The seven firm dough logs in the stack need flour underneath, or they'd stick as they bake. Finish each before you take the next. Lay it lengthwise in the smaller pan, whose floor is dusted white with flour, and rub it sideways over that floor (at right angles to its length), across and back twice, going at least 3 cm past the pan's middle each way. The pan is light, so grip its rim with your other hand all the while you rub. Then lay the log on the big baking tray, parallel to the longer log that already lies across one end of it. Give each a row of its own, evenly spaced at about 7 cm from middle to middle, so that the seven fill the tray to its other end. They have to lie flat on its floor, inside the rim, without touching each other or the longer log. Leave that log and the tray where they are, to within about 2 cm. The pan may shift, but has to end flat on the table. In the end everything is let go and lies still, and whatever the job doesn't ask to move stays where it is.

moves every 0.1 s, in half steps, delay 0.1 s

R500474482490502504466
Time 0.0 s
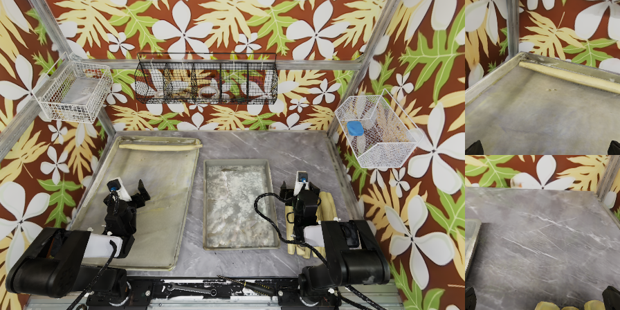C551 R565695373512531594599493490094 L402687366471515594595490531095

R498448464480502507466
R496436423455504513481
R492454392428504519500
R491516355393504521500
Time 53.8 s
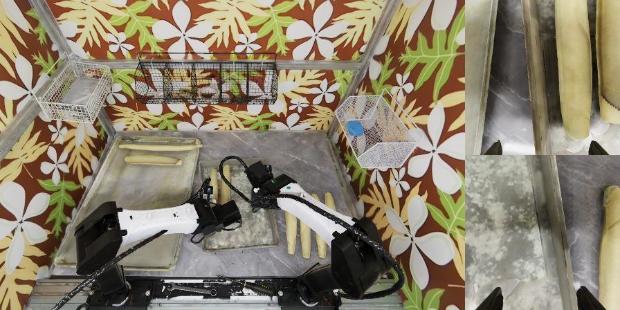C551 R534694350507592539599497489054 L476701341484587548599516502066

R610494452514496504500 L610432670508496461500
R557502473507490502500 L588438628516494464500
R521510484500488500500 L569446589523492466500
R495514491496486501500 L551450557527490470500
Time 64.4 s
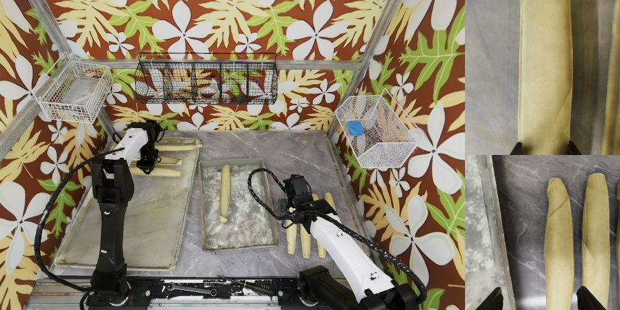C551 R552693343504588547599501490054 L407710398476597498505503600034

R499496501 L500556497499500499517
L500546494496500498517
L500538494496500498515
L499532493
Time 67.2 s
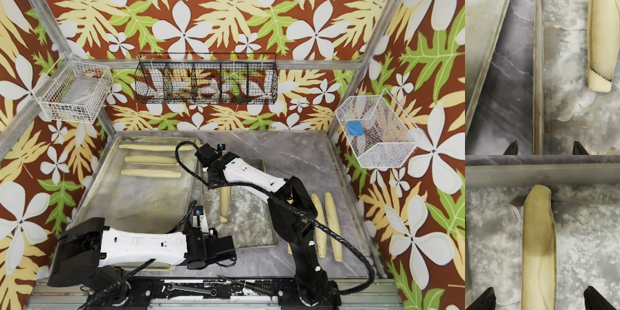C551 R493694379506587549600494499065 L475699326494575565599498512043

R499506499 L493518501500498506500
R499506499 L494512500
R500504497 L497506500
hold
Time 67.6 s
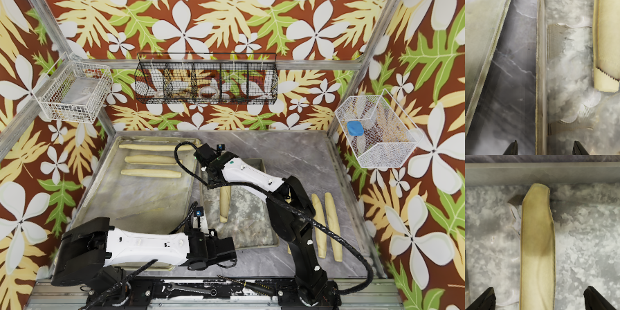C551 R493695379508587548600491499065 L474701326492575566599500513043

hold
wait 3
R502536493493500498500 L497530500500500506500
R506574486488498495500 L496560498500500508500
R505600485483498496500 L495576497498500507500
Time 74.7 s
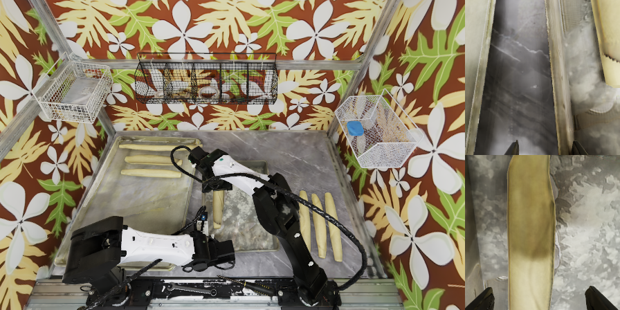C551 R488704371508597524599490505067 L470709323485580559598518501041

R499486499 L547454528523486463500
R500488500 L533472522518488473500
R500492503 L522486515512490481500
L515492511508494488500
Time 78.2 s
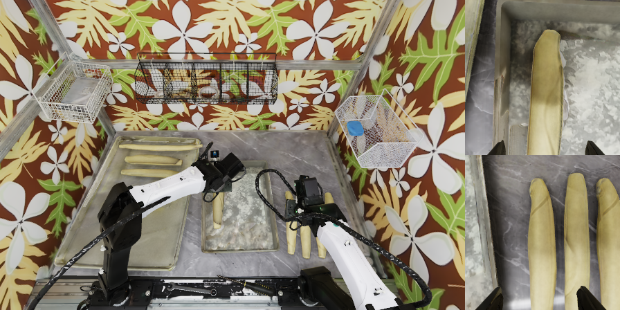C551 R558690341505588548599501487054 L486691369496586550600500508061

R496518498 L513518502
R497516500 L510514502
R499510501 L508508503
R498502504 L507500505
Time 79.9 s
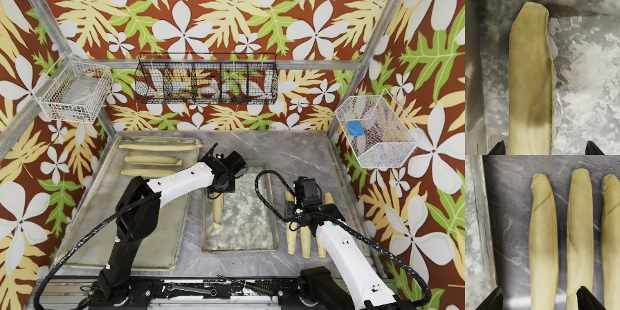C551 R557692341505588547599501489054 L489705372499594533600499505061

L481582461476506506500
L489562472484504503500
L495542486493502501500
L499532493
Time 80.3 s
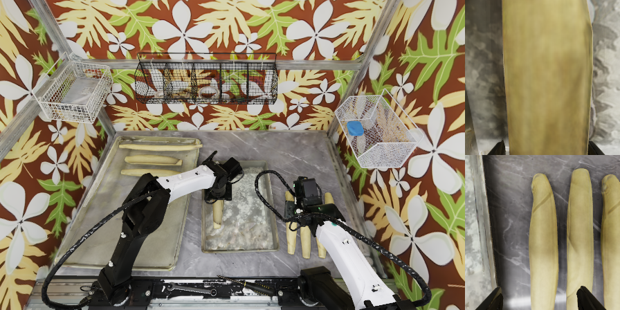C551 R557692341505588547599501489054 L486717368497598521600503503061

L496528493497500500460
L495526491496500501460
L493524490496500501460
L492522488496500504460
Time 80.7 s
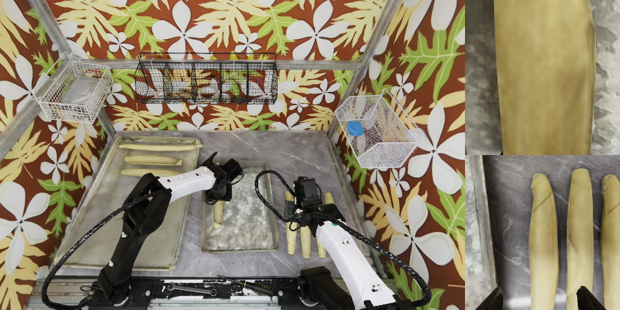C551 R557692341505588547599501489054 L487718369498598522600501503046

L492522488496500504460
L491522490
L504460502502500496490
L515398514509500489490
L511356512509500489490
L508318512509498489490
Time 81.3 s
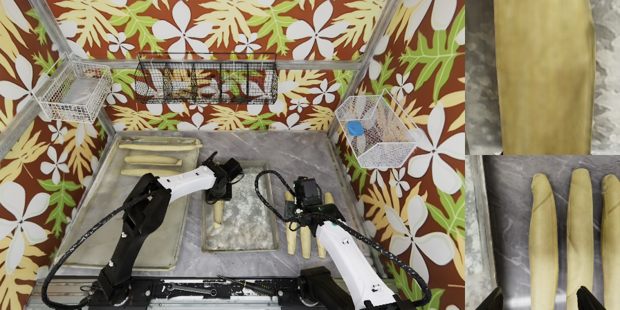C551 R557692341505588547599501489054 L487716369498598521600501503046

L452338506506476495490
L395374494500456500490
L340424496496430504490
L310458507494410505490
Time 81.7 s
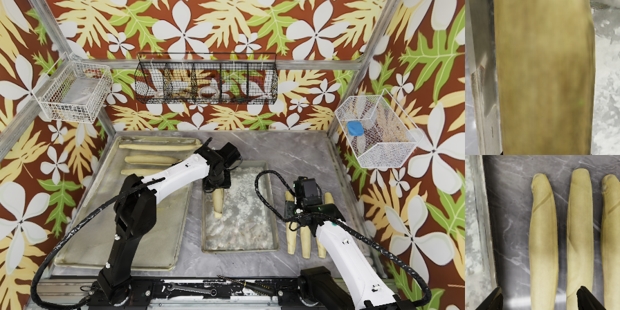C551 R557692341505588547599501489054 L483698371500597524599497513046

L308470517498402504490
L318468522505400503490
L326460522510400502490
L329456522513400502490
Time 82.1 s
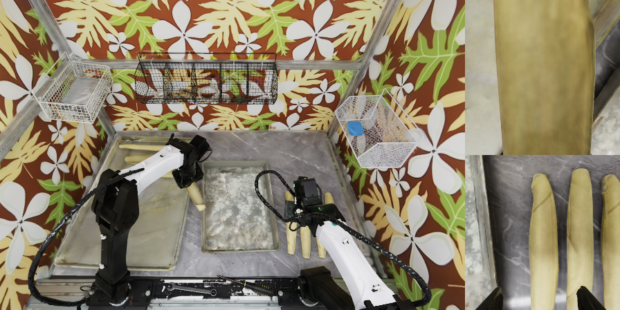C551 R557692341505588547599501489054 L453699375488598514582502557046

L328464531511400503490
L329472538510400505490
L331478531505402506490
L334486525504406507490
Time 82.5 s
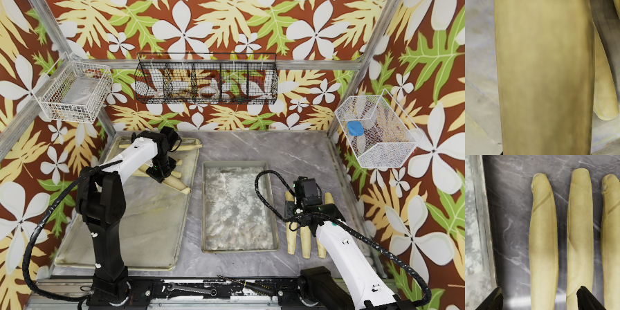C551 R557692341505588546599501489054 L426698382482598509543499590046

L378512505498430507490
L421532487495452507490
L466522483495474507490
L494508487497488505490
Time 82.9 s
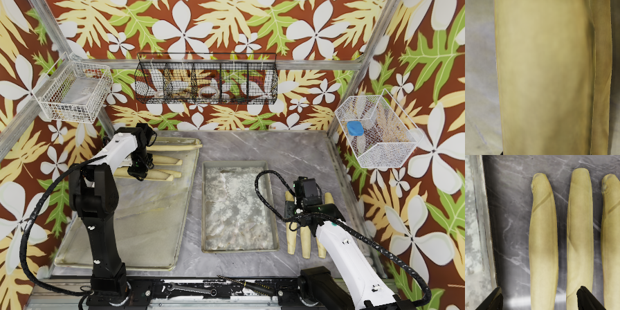C551 R557692341505588546599501489054 L407702385479598502509500600046

L496494493500492506490
L496488493501494504490
L496488493500496506490
L496488490500496506490
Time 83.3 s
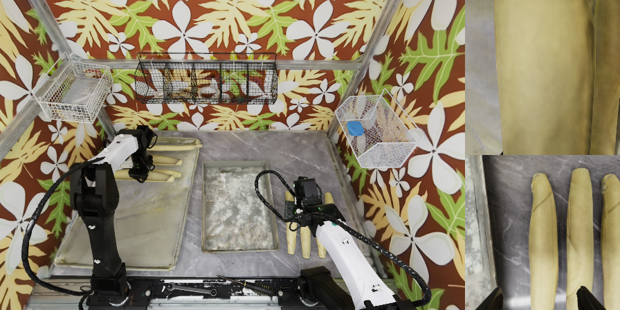C551 R557692341505588546599501489054 L407704384479598501506500600046

L496488490500498506490
L495488491
L495488491
L495488494
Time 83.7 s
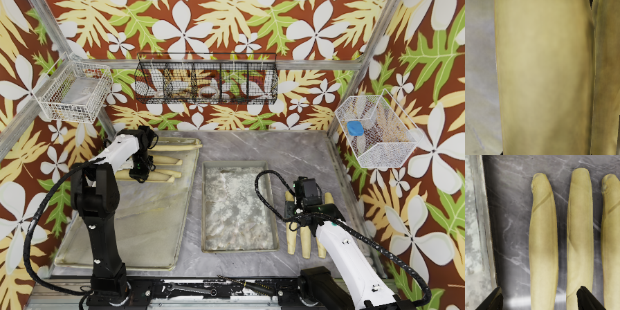C551 R557692341505588546599501489054 L407704384477597501505500600046

L496488496
L499488499
L500488500
L500490500
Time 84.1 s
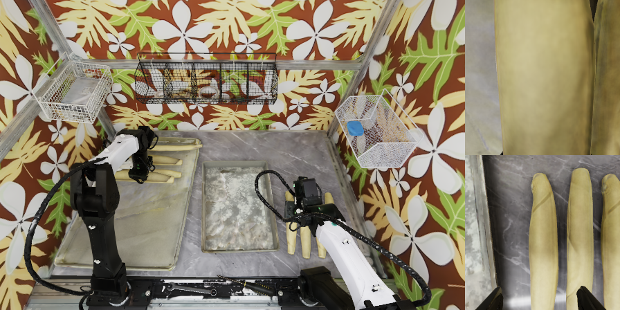C551 R557692341505588546599501489054 L406703383476597500505501600046

L500494503
hold
hold
hold
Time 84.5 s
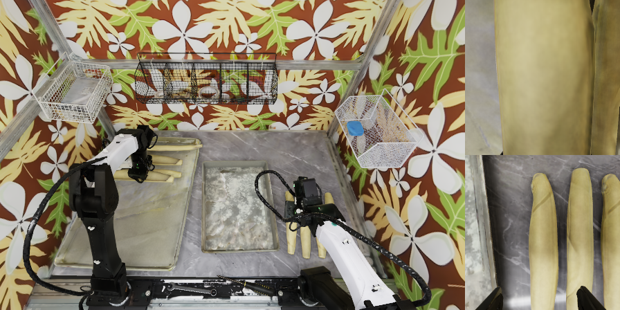C551 R557692341505588546599501489054 L406702383476597501505500600046

L499536493494500500490
L498568486492500500490
L499582487492500500490
L501580499
L502570511
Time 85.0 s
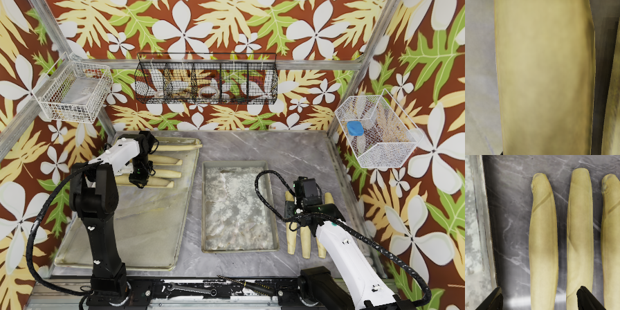C551 R557692341505588546599501489054 L406708380476597497505504600046

L501570513
L500558508500500500514
L501546507499500499514
L500536506497500500513
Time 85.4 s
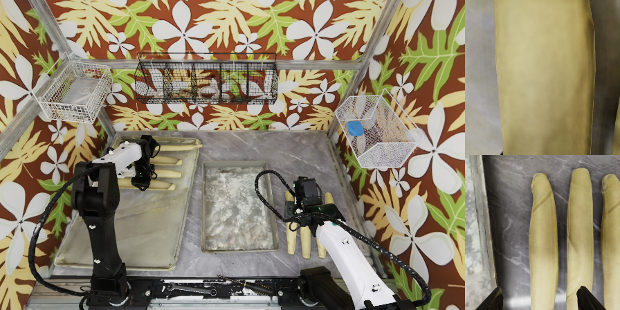C551 R557692341505588546599501489054 L406713381476597499505503600052

L501534504
L509480516506500497500
L517428533516500497500
L530404521511500498500
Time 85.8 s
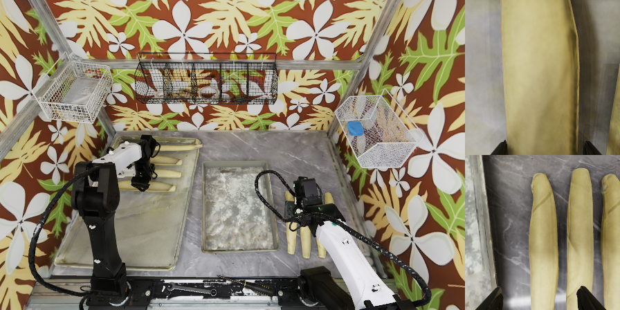C551 R557692341505588546599501489054 L406713382476597500505501600058

L543394499506500497500
L550426469496500498500
L550464445486498499500
L532492452486496499500
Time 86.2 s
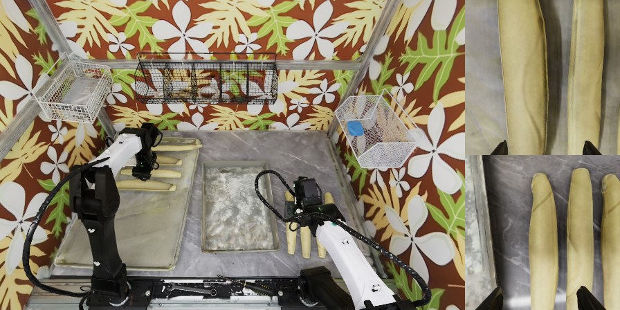C551 R557692341505588546599501489054 L412698384476597507507495600058

L516502467489496499500
L504502480493496498500
L502502485496496498500
L502502487
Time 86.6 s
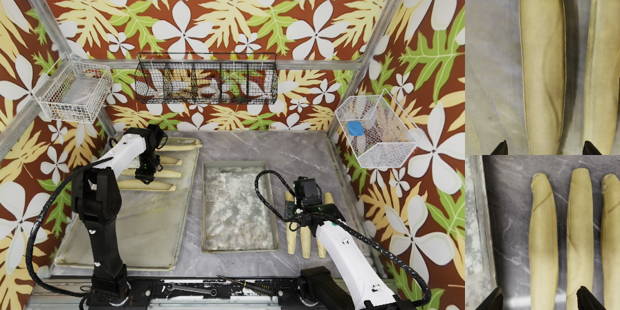C551 R557692341505588546599501489054 L415698380476597503507499600058

L501502489
L502500493
L502500496
L503500497
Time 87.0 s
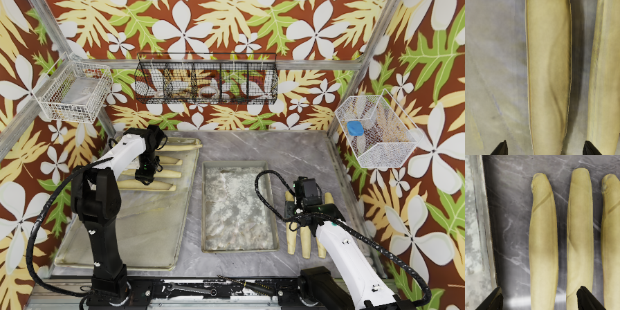C551 R557692341505588546599501489054 L415698379476597502505500600058

hold
hold
L504500499
hold
hold
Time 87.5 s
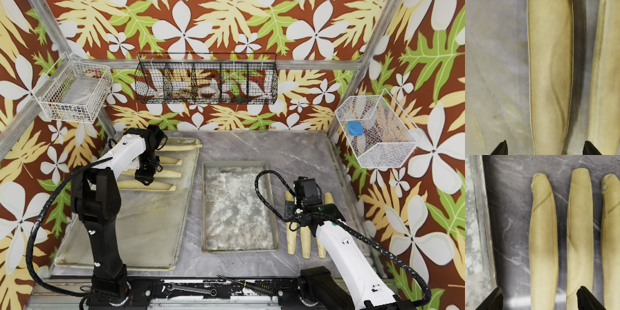C551 R557692341505588546599501489054 L415698379476597501505500600058

hold
hold
R501536501494500500500 L500498500
R500572503489500499500 L500494500
R499602511486500499500 L500496500
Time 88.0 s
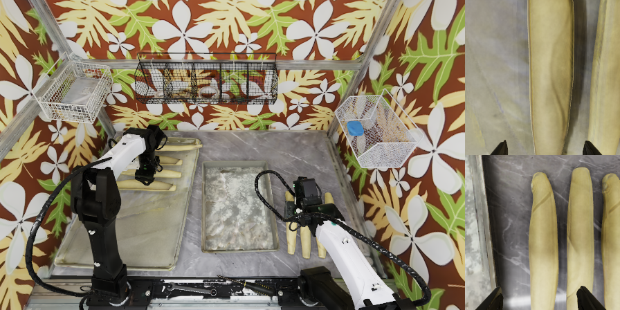C551 R557694341505589545599500489054 L415697379476597501505500600058

R497606521490500501500 L500496503
R499586528 L501494504
R498566531510500502500 L501496504
R499542528514500504500 L500496506
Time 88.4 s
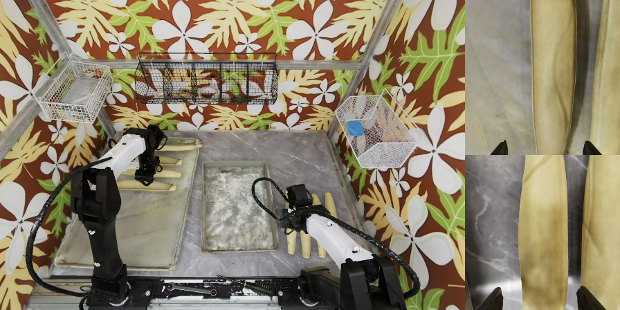C551 R557713340506594534599498489054 L415697378476597500505501600058

R497532524513500502500 L500496506
R499522520510500502500 L500496506
R499520514508500500500 L500496506
R500518508507500502460 L501496504
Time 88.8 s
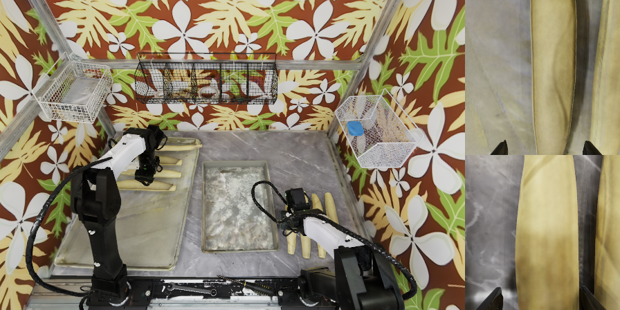C551 R557718342505593536599499489054 L415697379476597500505501600058

R500514506505500503460
R494510505504498504460
R493512504504498504460
R493512504504498504460
